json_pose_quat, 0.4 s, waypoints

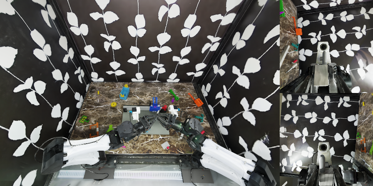R 188 -47 289, 41 90 11, 8 9 -99, 20. L 173 -25 297, 56 -83 1, -9 -5 99, 37. Camera -124 59 883, 63 0 -77, 1 -100 1
{"right": {"position": [0.188, -0.047, 0.289], "rotation": [0.725, -0.654, 0.130, -0.170], "gripper": 0.020}, "left": {"position": [0.173, -0.025, 0.297], "rotation": [0.668, 0.683, 0.169, 0.241], "gripper": 0.037}}

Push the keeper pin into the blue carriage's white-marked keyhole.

{"right": {"position": [0.192, -0.048, 0.289], "rotation": [0.722, -0.657, 0.132, -0.173], "gripper": 0.000}, "left": {"position": [0.174, -0.023, 0.286], "rotation": [0.655, 0.694, 0.173, 0.242], "gripper": 0.036}}
